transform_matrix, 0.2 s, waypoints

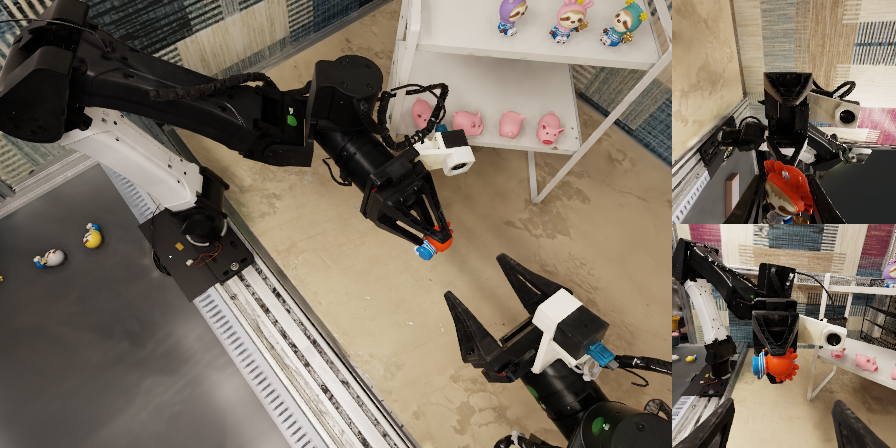R 190 -71 250, 9 99 10, 100 -9 2, 73. L 188 0 254, 1 -100 -8, 0 -8 100, 28. Camera -22 -80 700, 27 33 -91, 78 -63 0
right matrix: -0.033 0.995 0.090 0.190 -0.097 -0.093 0.991 -0.071 0.995 0.024 0.100 0.250; gripper: 0.073
left matrix: 1.000 -0.002 0.006 0.188 0.005 -0.085 -0.996 0.000 0.003 0.996 -0.085 0.254; gripper: 0.028

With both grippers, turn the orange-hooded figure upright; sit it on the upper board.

right matrix: -0.008 1.000 0.010 0.185 -0.087 -0.011 0.996 -0.055 0.996 0.007 0.087 0.247; gripper: 0.074
left matrix: 1.000 -0.002 0.002 0.188 0.002 -0.090 -0.996 0.000 0.002 0.996 -0.090 0.254; gripper: 0.023
